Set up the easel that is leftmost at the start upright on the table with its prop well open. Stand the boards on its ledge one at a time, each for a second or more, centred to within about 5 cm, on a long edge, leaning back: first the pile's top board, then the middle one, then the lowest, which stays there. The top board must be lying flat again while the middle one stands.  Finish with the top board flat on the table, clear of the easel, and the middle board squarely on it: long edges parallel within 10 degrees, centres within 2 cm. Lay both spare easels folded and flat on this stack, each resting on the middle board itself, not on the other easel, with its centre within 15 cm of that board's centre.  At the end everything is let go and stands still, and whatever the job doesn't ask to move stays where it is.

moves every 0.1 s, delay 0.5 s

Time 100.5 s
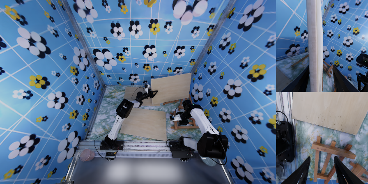C551 R591699323480598497493501600060 L551673399591476535520453414054

L499528496495500502500
L500530497494500502500
L501532499493500503500
L502534501492500504500
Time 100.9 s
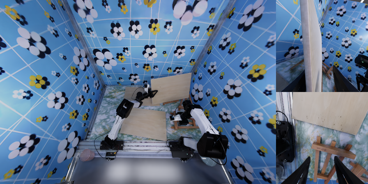C551 R591699323480598497493501600060 L550670398589471534519456412054

L503536501491500505500
L504538502491500506500
L505539503490500507500
L506540503490500507500
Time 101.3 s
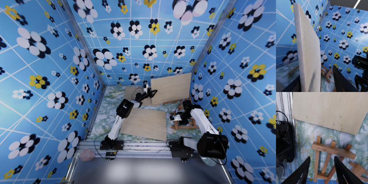C551 R591699323480598497493501600060 L549666396587464533517459410054

L506540503490501508500
L506538503491501507500
L505531504492501506500
L504520503494500505500
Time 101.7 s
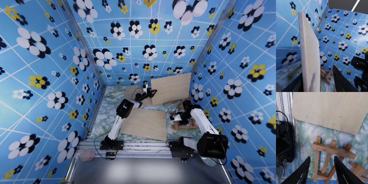C551 R591699323480598497493501600060 L548665396586462533516460410054

L502509501497500503500
hold
L500496499
L499494499
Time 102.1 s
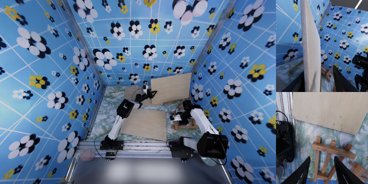C551 R591699323480598497493501600060 L548671396587466535518456412054

L499494499
L499494499
L499494499
L499494499
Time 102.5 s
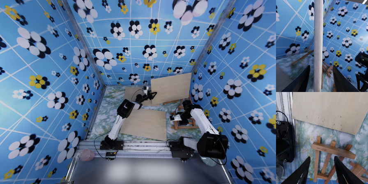C551 R591699323480598497493501600060 L549676397589471536519452415054

L499495499
L499495499
L500494499
L499494499
L499494500
L500494499
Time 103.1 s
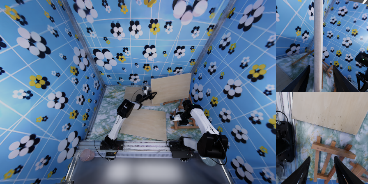C551 R591699323480598497493501600060 L549676397589471536520452414054

L499495500
L500495499
L500495499
L500495500
L500496500
L500497500
L500498500
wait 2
L500498500500501500460
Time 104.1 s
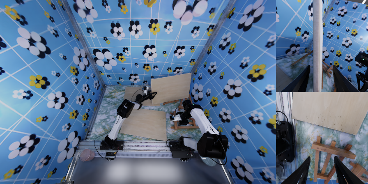C551 R591699323480598497493501600060 L549676396589471536519453414054

L500497500501501500460
L500497501501500499463
L500497501500500499484
L500497501500500499493
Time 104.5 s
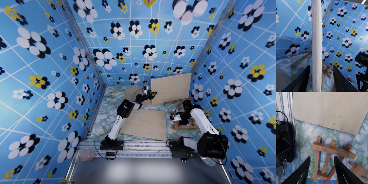C551 R591699323480598497493501600060 L549676396589471536519453414054

L500497501500501499493
L500497501500501499493
L500497501
L500497500
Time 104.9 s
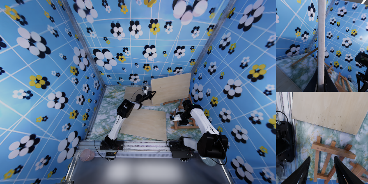C551 R591699323480598497493501600060 L549675396589471536520454414008

L500497500
L500498500
L500498500
L500498499
L500498499
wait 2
L499498500
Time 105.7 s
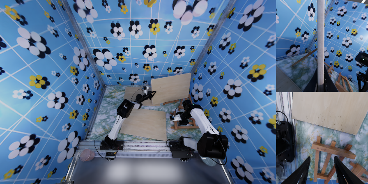C551 R591699323480598497493501600060 L549675397589471536520454413008

hold
hold
hold
hold
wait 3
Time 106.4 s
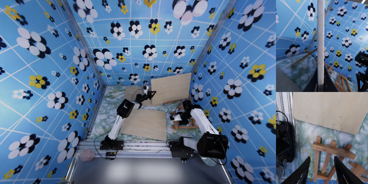C551 R591699323480598497493501600060 L549675397589471535519453414008

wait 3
L496484499505497497493
L493469499508495494493
L494456493508495494493
L495444488508496494493
L488431487505497495493
L481419487503499495493
L481424490504499494493
L472430494501501494493
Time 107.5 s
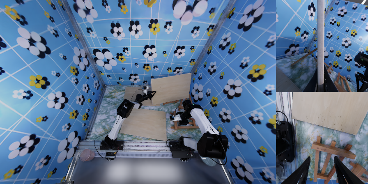C551 R591699323480598497493501600060 L549675397589471535518452414008

L462442500495503495493
L453451506490504497493
L447455507486504497493
L447458504485505497493
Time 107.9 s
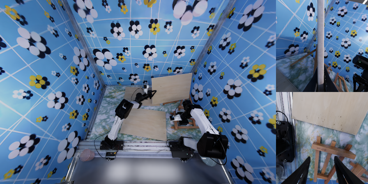C551 R591699323480598497493501600060 L549668395590473535519451415008

L454461498485506497493
L457464494484507498493
L457467491483508498493
L462471490483507499493
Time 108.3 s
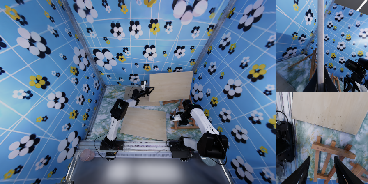C551 R591699323480598497493501600060 L540657396591474533515447417008

L459475492482505499493
L456478494480504500493
L460482494480503500493
L457484495478501500493
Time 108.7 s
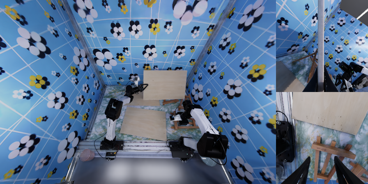C551 R591699323480598497493501600060 L525652400593479532511435425008

L457486496477500500493
L460488496477500500493
L458490497477499500493
L457492498476498500493
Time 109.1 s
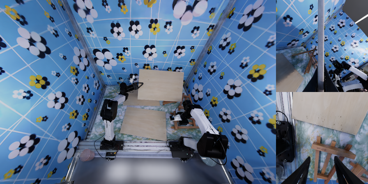C551 R591699323480598497493501600060 L513648400595485528507425434008

L459491498476497500493
L457489499476496500493
L456487500477495500493
L456488500477495500493
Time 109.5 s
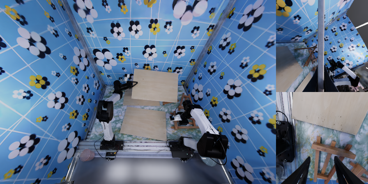C551 R591699323480598497493501600060 L499646401595491529508416447008

L457495501476495499493
L459503501476496499493
L466507500477498499493
L477520504477501499493
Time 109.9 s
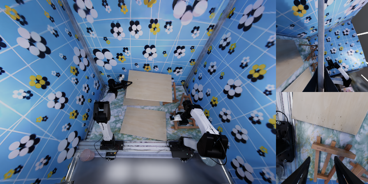C551 R591699323480598497493501600060 L486647404595498532511408463008

L486534509477505498493
L491547512475506498493
L499556511476508497493
L506554507479509497493
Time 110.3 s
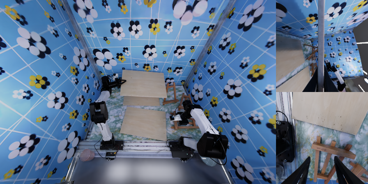C551 R591699323480598497493501600060 L471645408591504540514404477008

L511548504482510497493
L511529497486509497493
L514527494488510496493
L518529492488511496493
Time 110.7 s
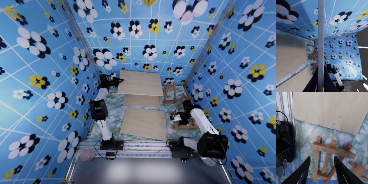C551 R591699323480598497493501600060 L465651416591510541517402487008

L520535495488513495493
L517529491487511495493
L515534487486511494493
L513530484486510494493
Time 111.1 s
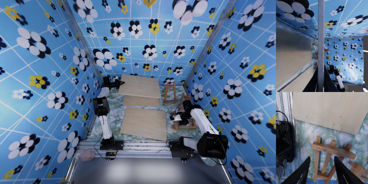C551 R591699323480598497493501600060 L465666422591516538519402496008

L513527485488510493493
L513525484488510493493
L512517482488509492493
L509511484490508495493
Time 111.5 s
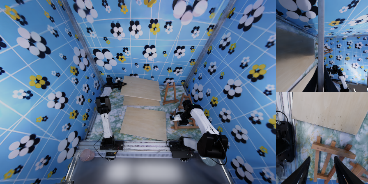C551 R591699323480598497493501600060 L468677426592519534522402496008

L506507485492506497493
L505504485492506497493
L505504485491505497493
L505504486491504497493
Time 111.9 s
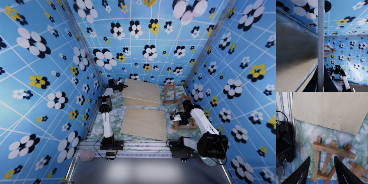C551 R591699323480598497493501600060 L470687428592522531523403499008

L505504487491504497493
L505503488492503497493
L504504491494503498493
L504505491494502499493
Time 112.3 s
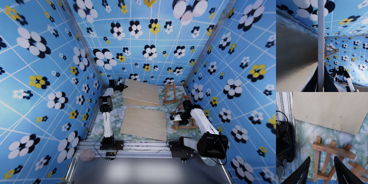C551 R591699323480598497493501600060 L470690429591525533528404496008

L504505491494502499493
L504505491494502498493
L504505490494503498493
L504505490494503498493
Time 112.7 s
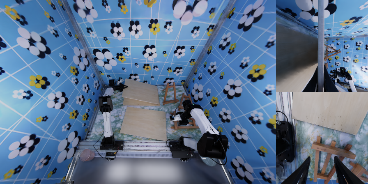C551 R591699323480598497493501600060 L469691430590528534530405496008

L504505490495503498493
L504504491495503498493
L504504491496503498493
L503504492496503498493
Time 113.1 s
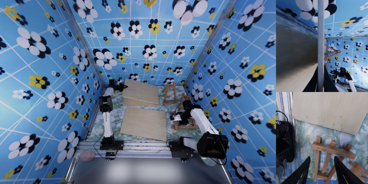C551 R591699323480598497493501600060 L469691430590528534531405497008

L503504493496502498493
L503503495496501498493
L502503496496501498493
L502502497496500498493
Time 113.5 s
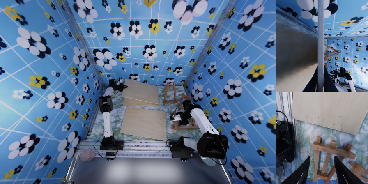C551 R591699323480598497493501600060 L469691430590529534531405498008

L502502497496500498493
L501502497497500498493
L501502498497500498493
L501502498497500499493
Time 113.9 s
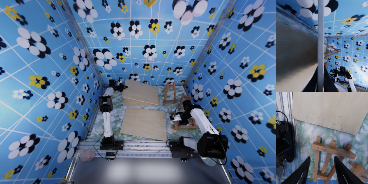C551 R591699323480598497493501600060 L470691429590528532531405497008

L500501498497500499493
hold
hold
hold
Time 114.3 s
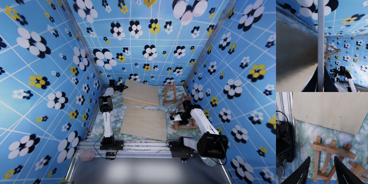C551 R591699323480598497493501600060 L470691428591528532531405497008

hold
hold
hold
hold
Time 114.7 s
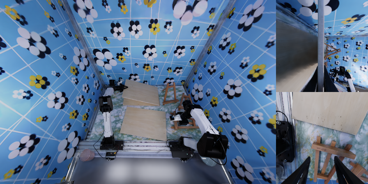C551 R591699323480598497493501600060 L470692428591528532530405498008

L498499502
L498499503
L498499503
L499507502502499504517
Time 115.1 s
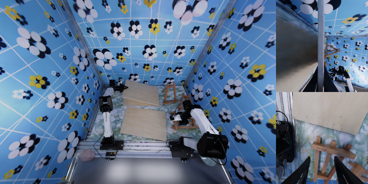C551 R591699323480598497493501600060 L471692427591528530529404501008

L500516500502499507517
L499520500502499509535
L498524502503499511522
L496532503503499517531
L494540504503499522520
L493545505504499527517
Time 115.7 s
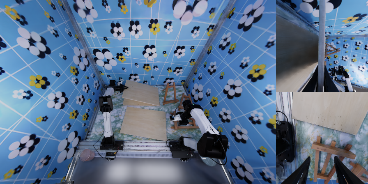C551 R591699323480598497493501600060 L471692427591528530529404502016

L492548503504499531507
L489548503504500532500
L485548503504500532500
L479539505505500528500
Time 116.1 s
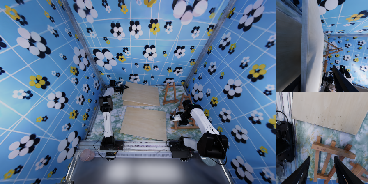C551 R591699323480598497493501600060 L471696426590532528533406503058

L473532504504500524500
L470528503503499519500
L470527502501500515500
L466526500500499513500
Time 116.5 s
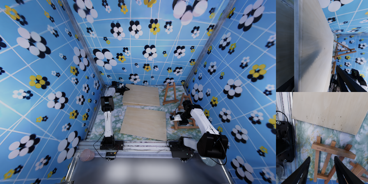C551 R591699323480598497493501600060 L471707425583549527551414502070

L464526500499499511500
L465518500500498510500
L465512500501496508500
L472497495503496506500
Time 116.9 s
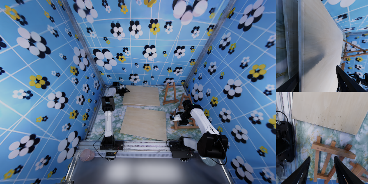C551 R591699323480598497493501600060 L468714425576560526562422500070

L479482490505497503500
L486462488508497501500
L488443493513497500500
L490452500513498502500
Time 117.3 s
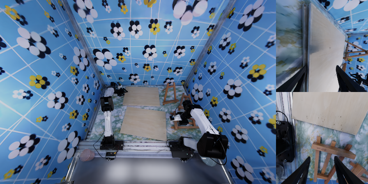C551 R591699323480598497493501600060 L461716425574561528563423501070

L490471504510498504500
L490493504505498505500
L491506501501498506500
L490507501501498507500
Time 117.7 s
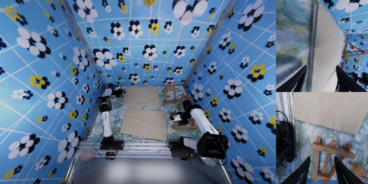C551 R591699323480598497493501600060 L457713421576558529560420505070

L490508501501498507500
L490507501501498507500
L491506501501498507500
L493503502502499506500
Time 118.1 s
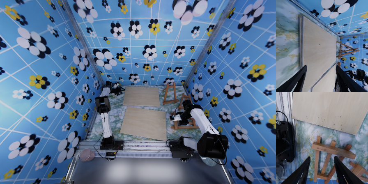C551 R591699323480598497493501600060 L457701421578553535557418498070

L496500502502500504500
L499497501
L500496501
L501496501
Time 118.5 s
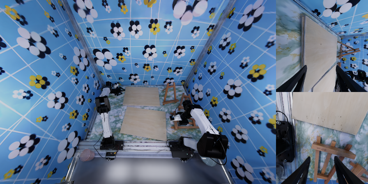C551 R591699323480598497493501600060 L455703421577554535558419499070

L501495501
L501495501
L501495501
L501495501
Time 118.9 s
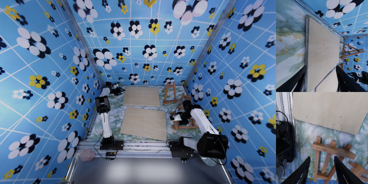C551 R591699323480598497493501600060 L454704421574557536562421498070

L501495501
L501496500
L501497500
hold
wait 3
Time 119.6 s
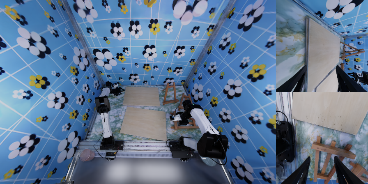C551 R591699323480598497493501600060 L454704421574557536562421498070

hold
R508501509502510500488 L519505489502509502477
R516503517504520500488 L537510478504517505477
R528505527506533499493 L558511468508527507487
R534507533508541500500 L575511461511534508500
R537508537509547501500 L580510458514537508500
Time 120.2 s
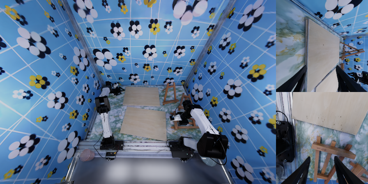C551 R591699323480598497493501600060 L454703421574557536562422498070

R539509539509549501500 L577510457515536507500
R539509540510550503500 L572510456514533506500
R540509540511550504500 L569510457513531506500
R540509541512551505500 L568512457513530506500
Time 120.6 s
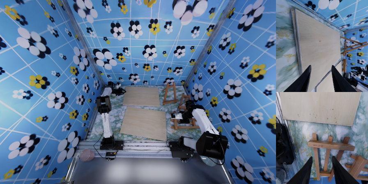C551 R597699327481598505514498599049 L464704416576558528564425483048

R540508542513551507500 L567514457513528506500
R540508542515551508500 L566517457513527507500
R541508541517552508500 L565517458513525508500
R540510540518551509500 L565517461515523508500
